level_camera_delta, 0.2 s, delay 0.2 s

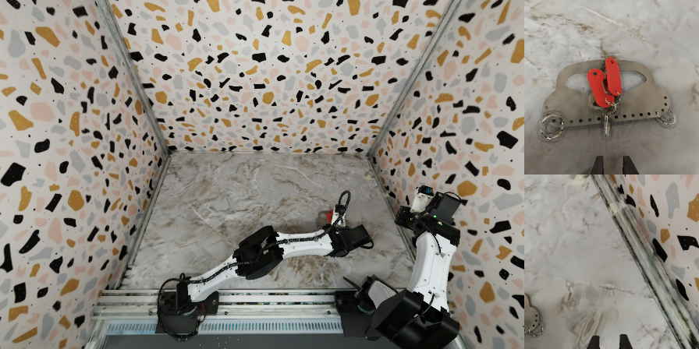R 527 671 387, 28 72 63, 92 0 -40, 13. L 315 800 399, 26 66 71, 97 -16 -21, 13. Camera 874, 2 76 64, 100 -3 0

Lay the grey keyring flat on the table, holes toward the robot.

R500500500500500500499 L499500503502498500499
